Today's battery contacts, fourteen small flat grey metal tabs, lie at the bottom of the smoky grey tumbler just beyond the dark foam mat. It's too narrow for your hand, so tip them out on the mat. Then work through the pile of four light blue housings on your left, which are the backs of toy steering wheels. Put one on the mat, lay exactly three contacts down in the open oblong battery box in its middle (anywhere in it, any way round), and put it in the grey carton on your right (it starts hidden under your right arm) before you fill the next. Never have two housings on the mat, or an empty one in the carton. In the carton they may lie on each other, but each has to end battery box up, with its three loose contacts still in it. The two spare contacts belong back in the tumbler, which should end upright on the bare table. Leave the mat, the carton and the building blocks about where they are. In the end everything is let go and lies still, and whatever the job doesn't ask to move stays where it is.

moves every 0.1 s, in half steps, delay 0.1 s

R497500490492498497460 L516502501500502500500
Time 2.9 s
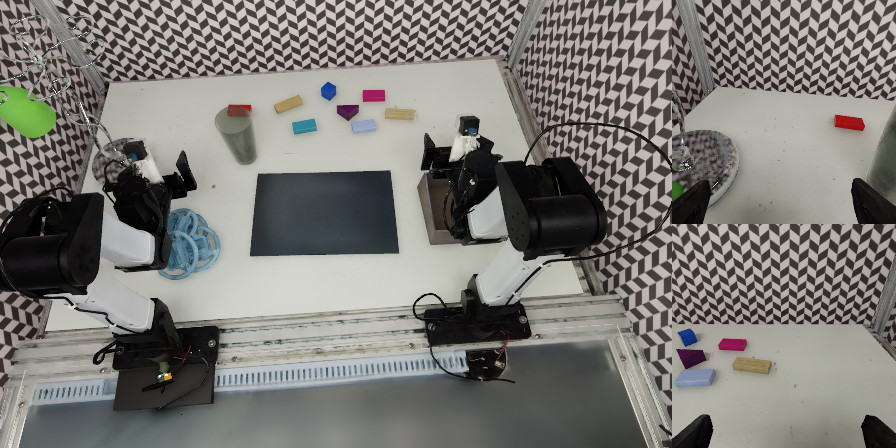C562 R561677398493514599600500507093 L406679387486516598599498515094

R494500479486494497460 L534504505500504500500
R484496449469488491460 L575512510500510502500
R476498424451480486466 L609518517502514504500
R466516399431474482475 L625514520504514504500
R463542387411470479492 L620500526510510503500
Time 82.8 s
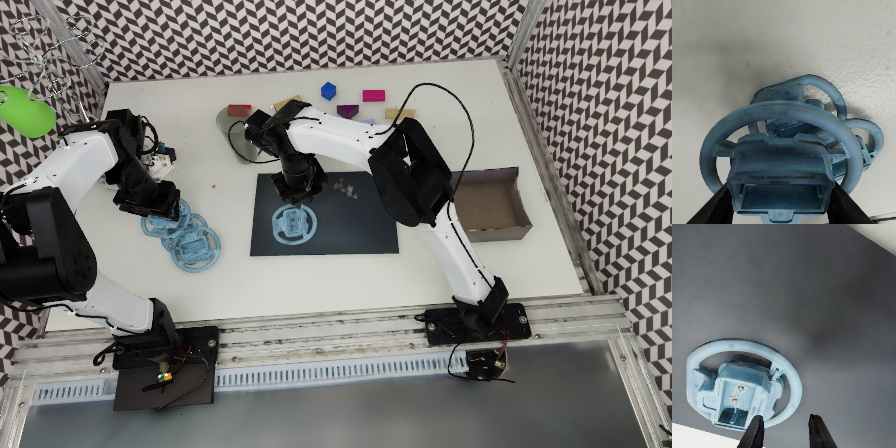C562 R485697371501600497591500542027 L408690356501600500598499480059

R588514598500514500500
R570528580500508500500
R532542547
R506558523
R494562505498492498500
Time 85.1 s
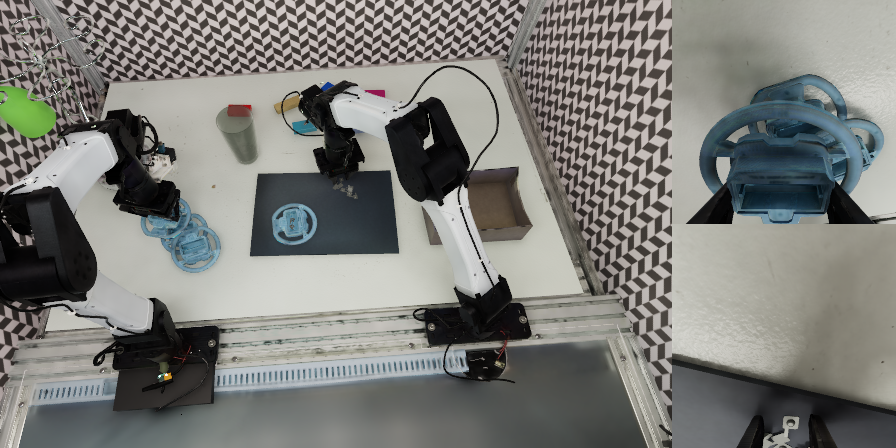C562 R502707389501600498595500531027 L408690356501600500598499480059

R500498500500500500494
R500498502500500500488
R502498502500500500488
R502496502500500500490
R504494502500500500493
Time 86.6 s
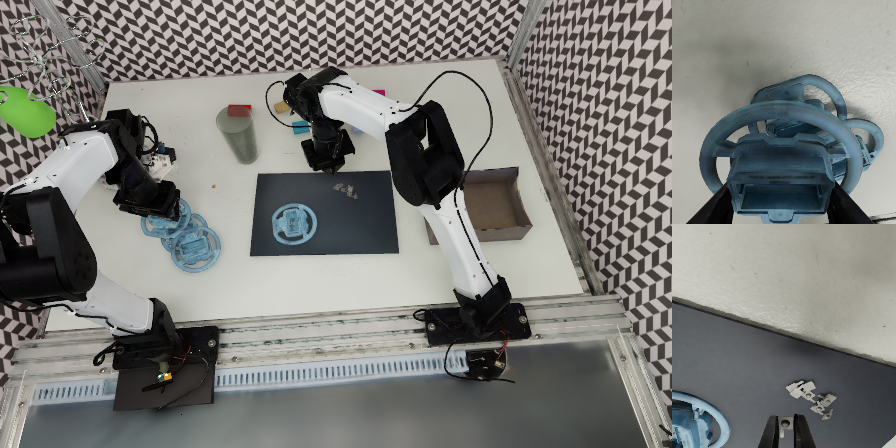C562 R494697384501600497594500534008 L408690356501600499598499480059

R407470386502508502500
R416474397504512502500
R443494433504514502500
R467518463504514502500
R489528491502514502500
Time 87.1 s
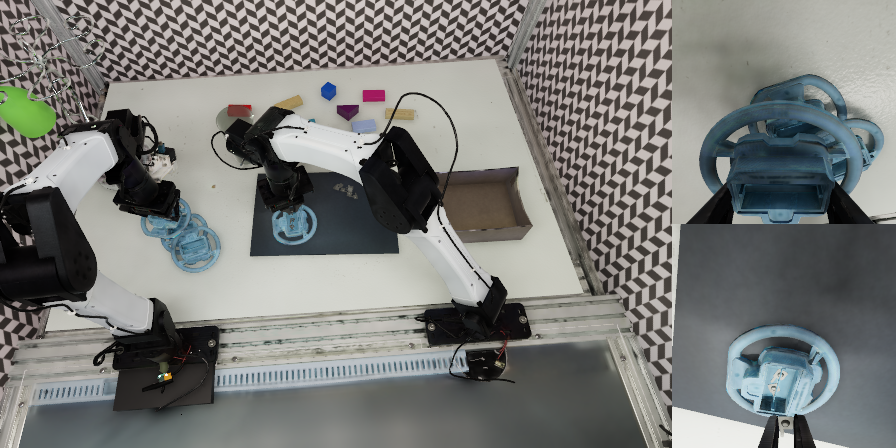C562 R475696361502600497593499538008 L408690356501600499598499480059

R504534504502512500500
R503524506502510500500
R503514508502508500500
R503506508502506500500
R505506506
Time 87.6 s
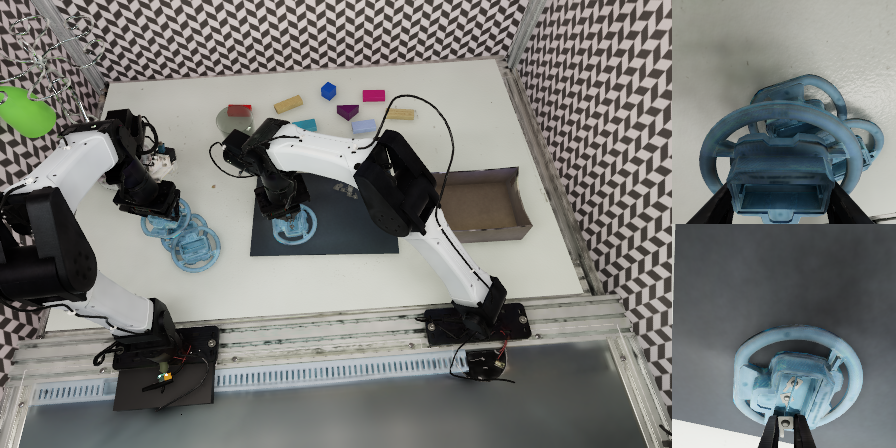C562 R474700360501600498594500535008 L408690356501600499598499480059

R505504506
R507504507
R508504505
R506504502
R504502502
hold
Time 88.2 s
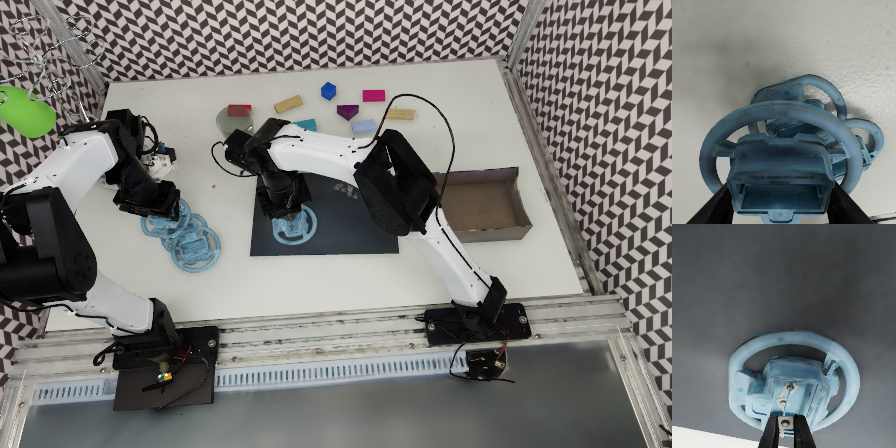C562 R474700361501600498594499533008 L408690356501600499598499480059

hold
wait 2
R500498500500500500540
R500498500500500500540
R500490500500500502540
R500482500500498500533
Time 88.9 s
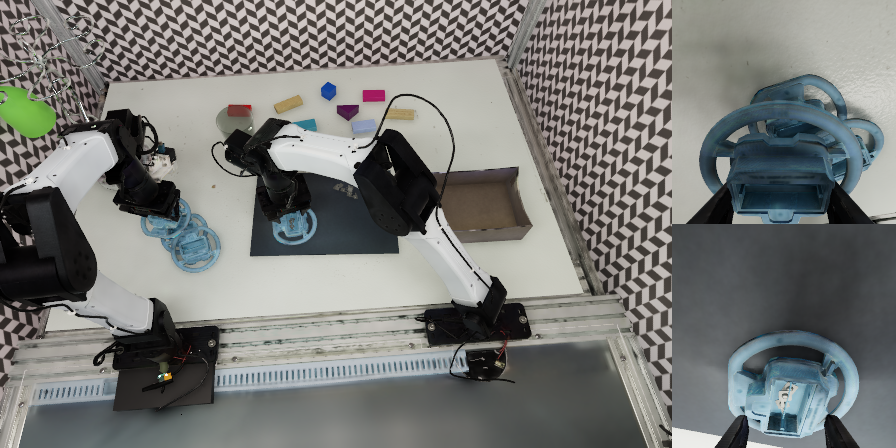C562 R474700361501600498594499533051 L408690356501600499598499480059

R500478500501466506525
R500472498505434510509
R500474498507404515500
R494466500510386521500
R484458505512376529500
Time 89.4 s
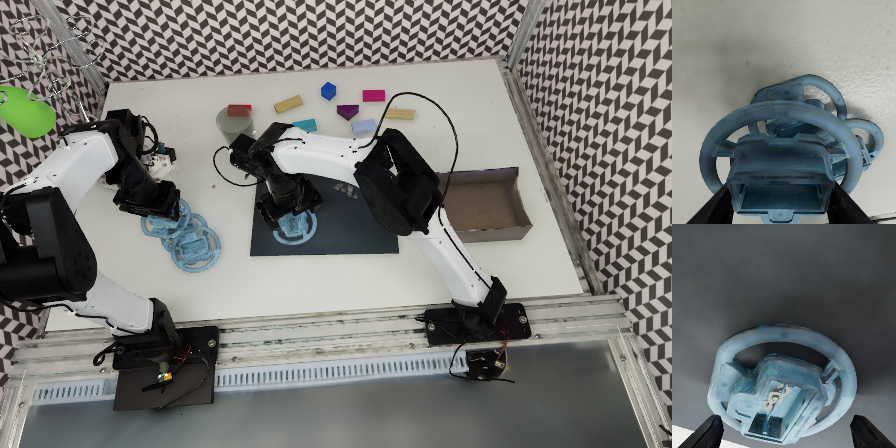C562 R477703360503600497582499557079 L408690356501600499598499480059

R477456506511372533500
R475462506509368533500
R476468502509366531500
R476482498508378529500
R476494494508392529500
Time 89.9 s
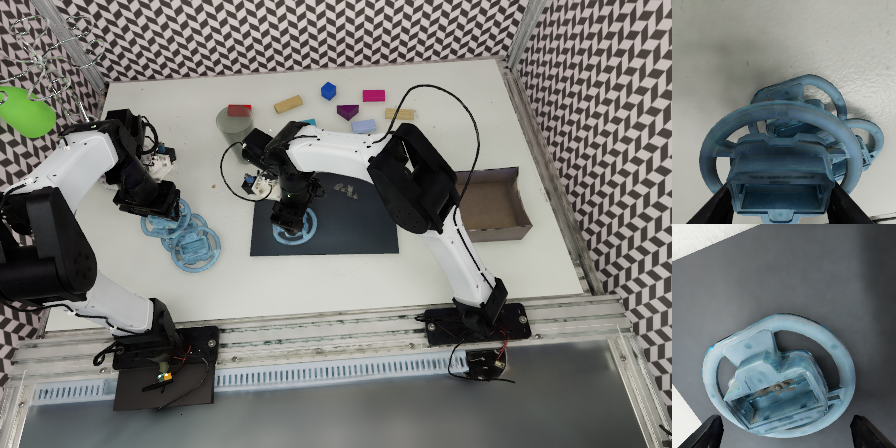C562 R478703362494600497522504597079 L408690356501600499598499480059

R476498494506424525500
R474496496504452522500
R472490498502472520500
R474492494499482518500
R477492492497488516500
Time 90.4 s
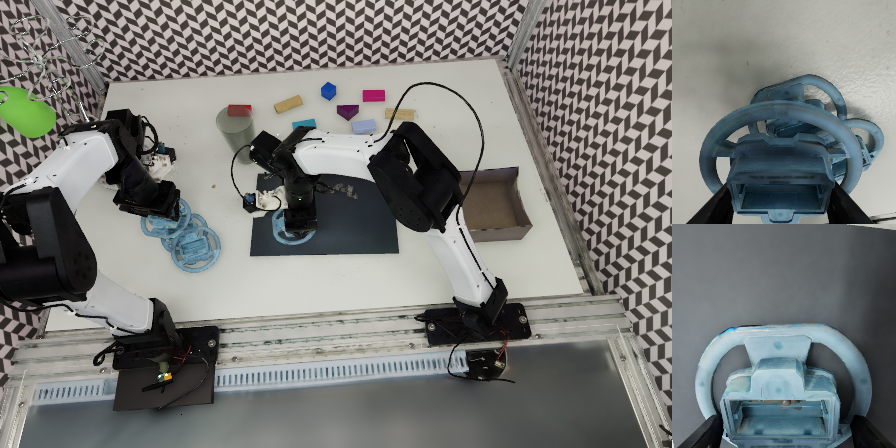C562 R478706362490599496486502599079 L408690356501600499598499480059

R477490490497492514500
R477490490495492514500
R479490490495492514500
R479490490495494514500
R481490488495494512500
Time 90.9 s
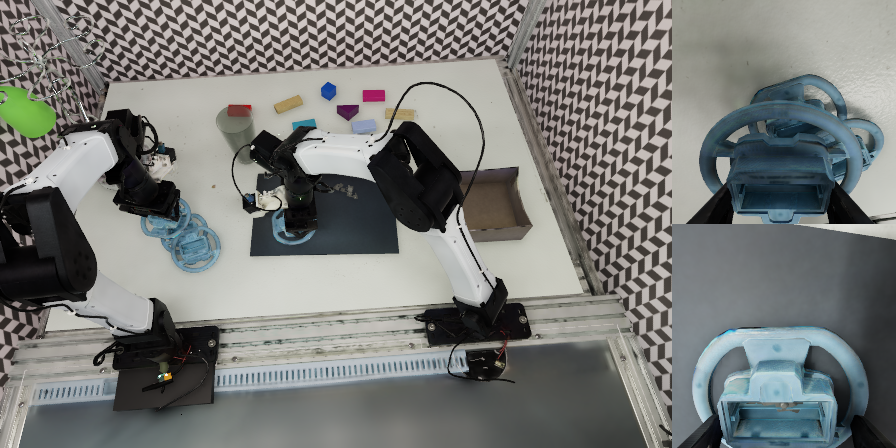C562 R477706363488599496485502599079 L408690356501600499598499480059

R485492491497496510500
R493492491498498506500
R499492494
R500494494
R502494496
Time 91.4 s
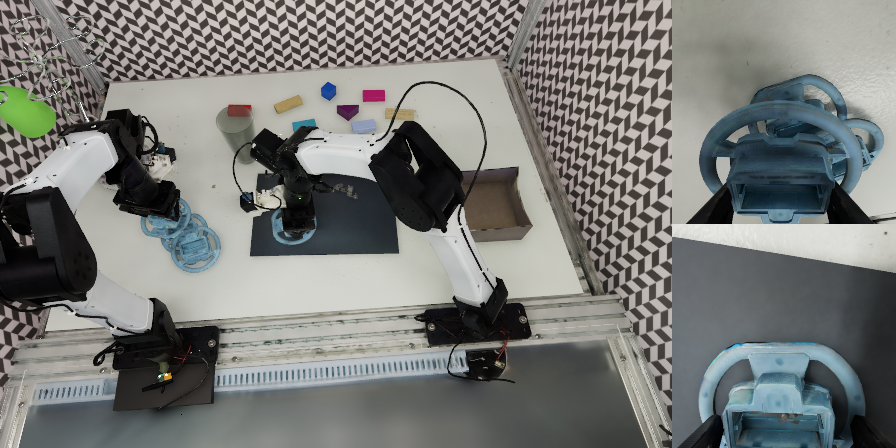C562 R474706362483598494483503598079 L408690356501600499598499480059

R504494498
R504494498
R504494500
R502494500
R502494502
R504496504
R501496506
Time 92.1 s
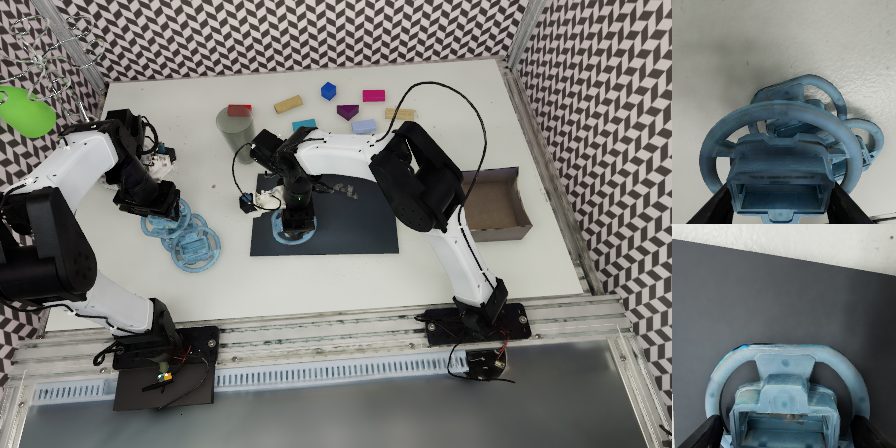C562 R474705361483598493482504598079 L408690356501600499598499480059

R501498506
R501498506
R501498506
R500498504502500498494
R500498504502500500494
R500498504502500500488
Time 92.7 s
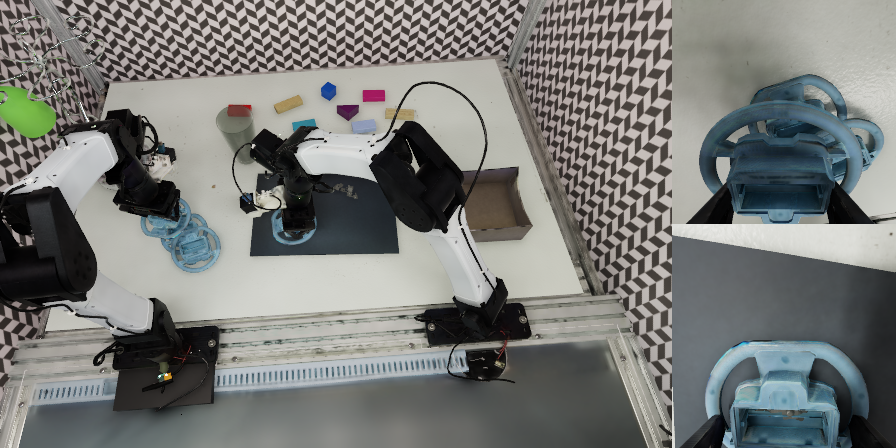C562 R475705362484598494482503598074 L408690356501600499598499480059

R498498504502500500488
R498498504500500500488
R496496502500500502488
R496496502500500502488
R498498502500500502488
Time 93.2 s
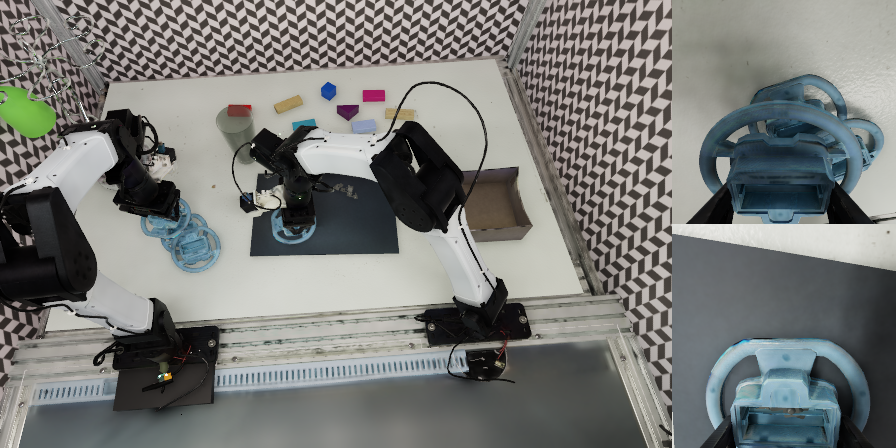C562 R475705362484599494482503598059 L408690356501600499598499480059

R498488502500500502494
R498478502500500502494
R498452500500500500494
R500430500500500500504
R530428500
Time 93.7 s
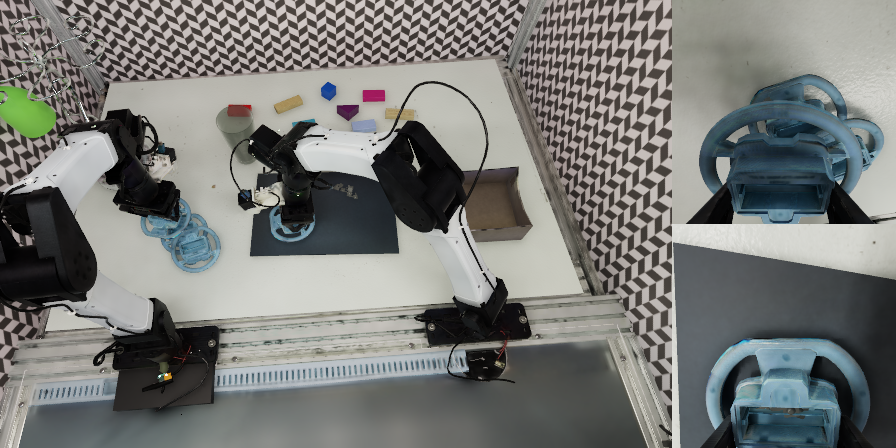C562 R474701363483598495482502598059 L408690356501600500598499480059

R564438497498502498500
R615452495496504496500
R651466498495504494500
R667472498495504494500
R663472497494500496500
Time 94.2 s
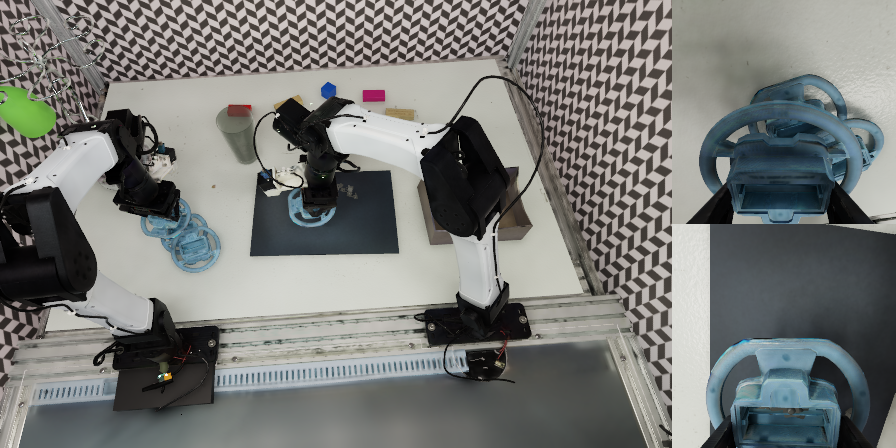C562 R490687364482598498487500599059 L408690356501600500598499480059

R657474493494498496500
R655476491492496495500
R658486487492494495500
R658494485490494497500
R658508481488492497500
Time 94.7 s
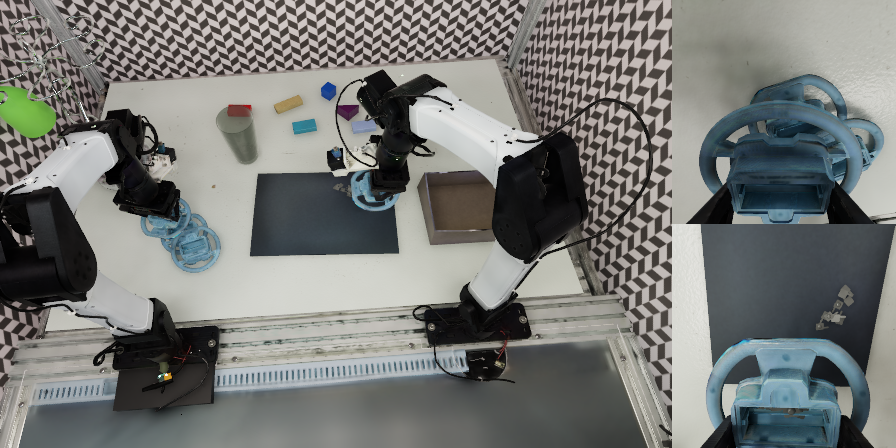C562 R524678367483599502495498600059 L408690356501600500598499480059

R656514481488490499500
R652522481488488499500
R648522480490488501500
R630522481490486501500
R614520481490486503500
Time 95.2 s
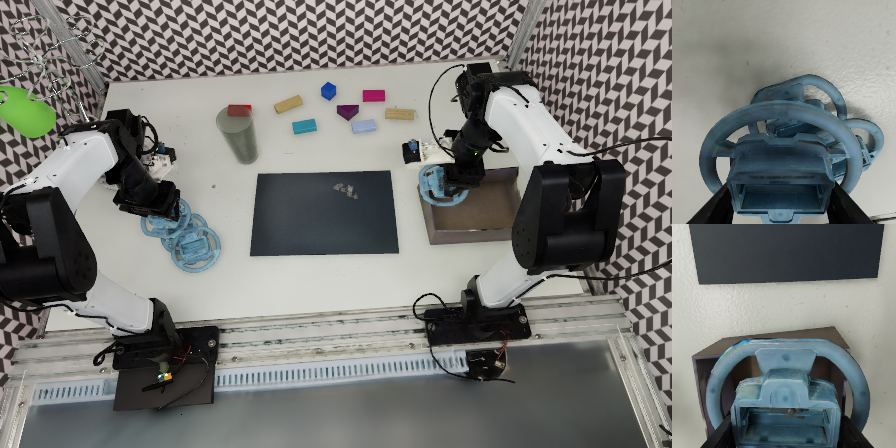C562 R558678369486599502501498600059 L408690356501600500598499480059

R586520481490484505500
R568520484490484505500
R543518488490486505500
R527516490490488505500
R511514491490490505500
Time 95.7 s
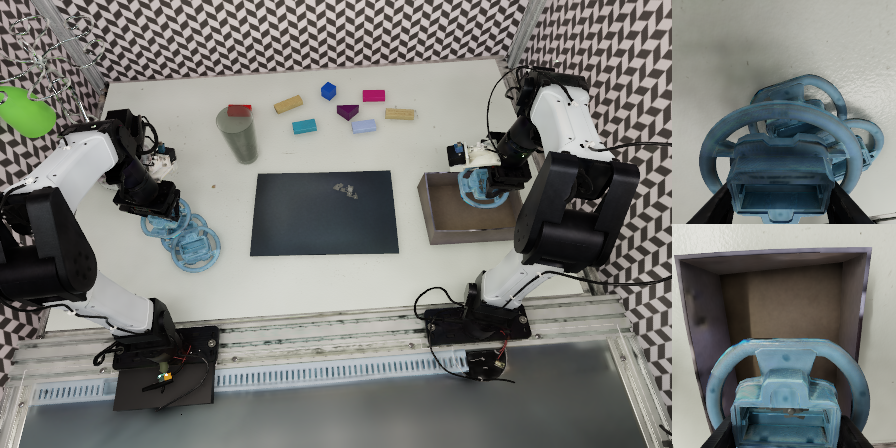C562 R576678368486599502499498600059 L408690356501600500598499480059

R501516490489492507500
R497516490489496507500
R497516488489498507500
R495516490489498507500
R495516490487498507500
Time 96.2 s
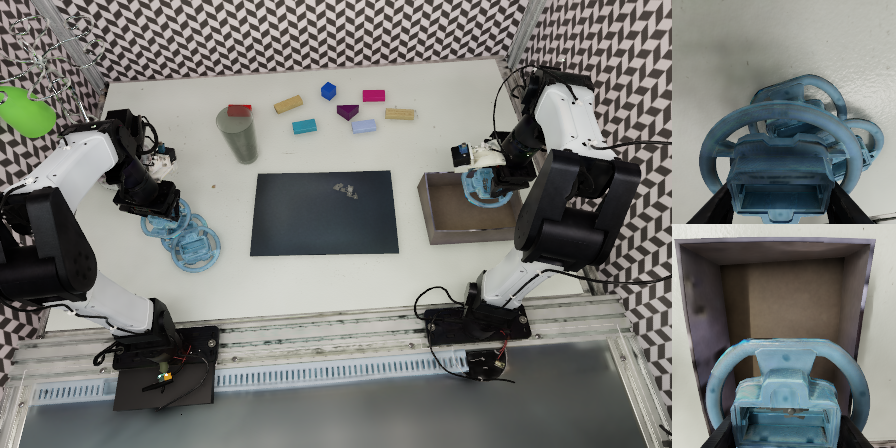C562 R578678368486599501496498600059 L408690356501600500598499480059

R495514490490498505500
R495508494494500503500
R496502496
hold
hold
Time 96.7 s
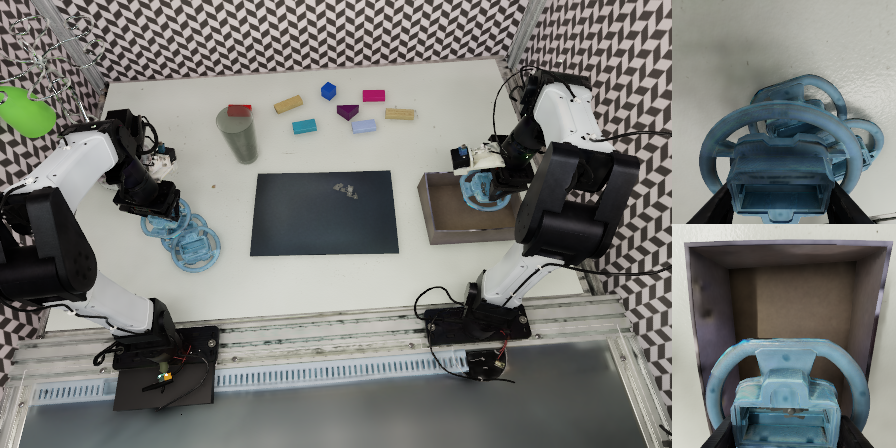C562 R577680367484599497495502600059 L408690356501600500598499480059

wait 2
R500512498 L518500501500510500500
R500522498 L536500503500518500500
R500552498 L582500505500544500500
R502574504 L618500508500564500500
R503592508504498498500 L644502508500578500500
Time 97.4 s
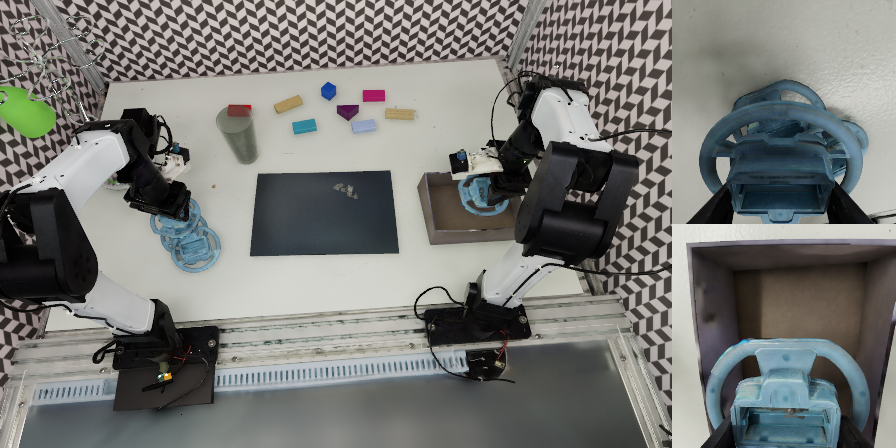C562 R576684365483598495495505600059 L416690356501600499594499466059

R505596516506498499500 L649506512500584500500
R506586523508498497500 L651514519500584500500
R508574527510498497500 L653524521500586500500
R506554527512498497500 L655530521500586500500
R506542523510498497500 L657534523502588498500
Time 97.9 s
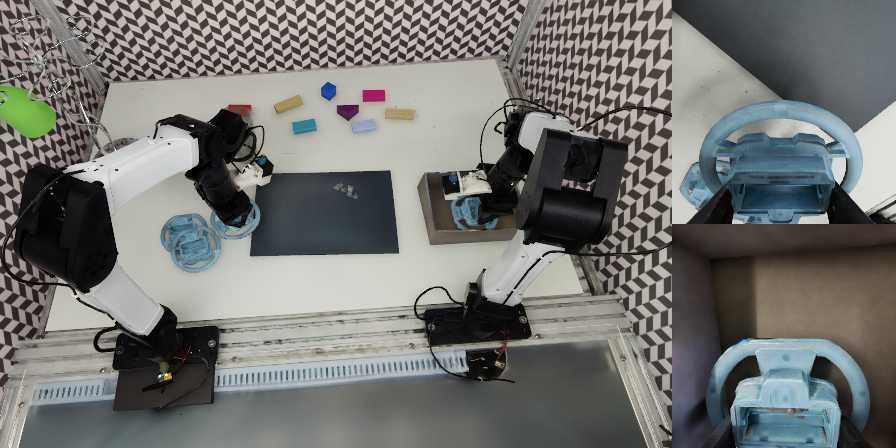C562 R576700364482598492495507600059 L447692356500600498560498420059

R504530518508498497500 L641540524502580498500
R503524514506498499500 L625548522502572498500
R501518508 L579556517502548498500
R501514506 L545560514502528498500
R500510504 L519552512502514498500
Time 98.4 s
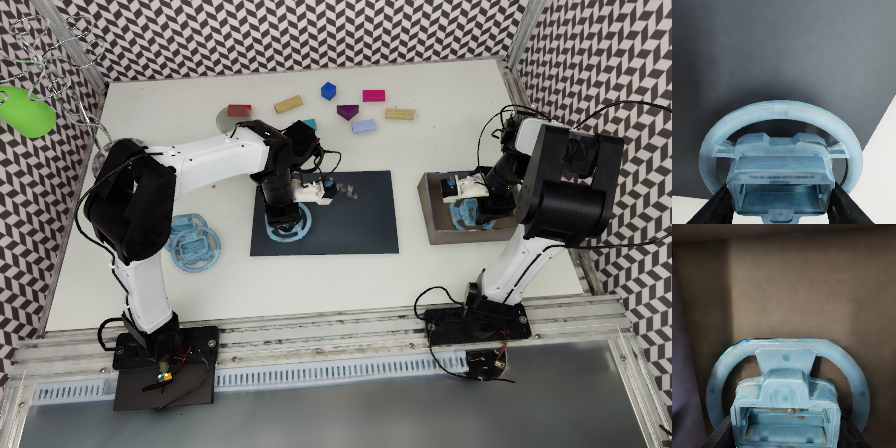C562 R577704366483598496495504600059 L472700359500600498517498402059

R500510504 L509546507500508500500
R500510502 L504540504
R500510502 L502534502
R500508502 L500528500
R500504502 L498524498
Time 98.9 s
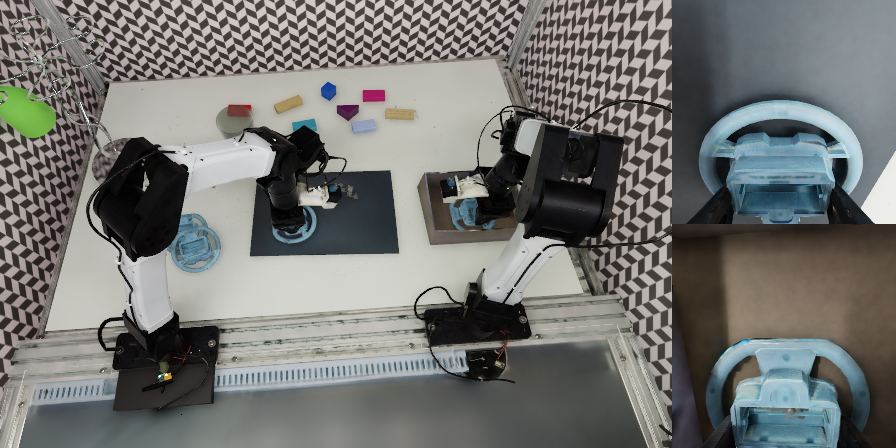C562 R577705366483598496495503600059 L473704360501600500515500401059

L498524498
L498524498
L498524498
L496520498
L498512498
